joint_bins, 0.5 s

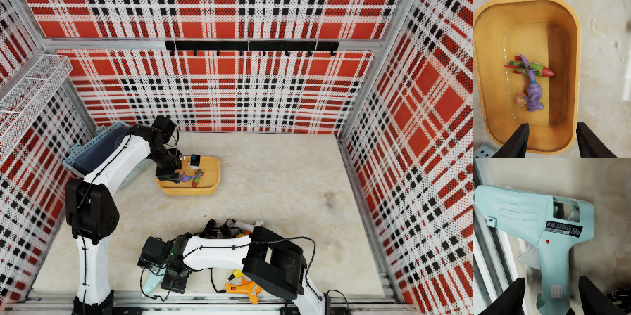R joints 74 117 81 -41 -1 -7, 116 111 24, 3 23 -97, 99 -17 0, 55. L joints -17 123 115 -70 11 73, 437 137 129, 14 -24 -96, -99 0 -14, 48. Camera -116 -71 894, 64 -1 -77, 0 -100 1

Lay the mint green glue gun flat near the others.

128 129 128 129 128 128 161 122 126 124 126 127 122 142
